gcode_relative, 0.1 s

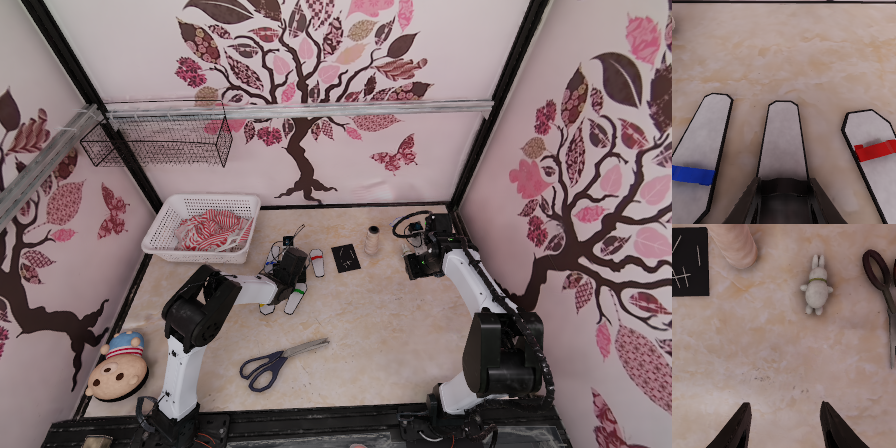R 356 -299 138, 41 8 -91, 19 -98 0, 52. L 463 74 21, 79 -1 -62, -1 -100 0, 36. Camera -128 -49 894, 66 -3 -75, -4 -100 0

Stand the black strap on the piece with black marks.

T1 G91 G1 X0.0 Y0.0 Z0.0 A0.0 B0.0 C0.0 S51.9
T2 G91 G1 X-0.9 Y0.7 Z-0.7 A0.4 B0.0 C0.0 S51.9
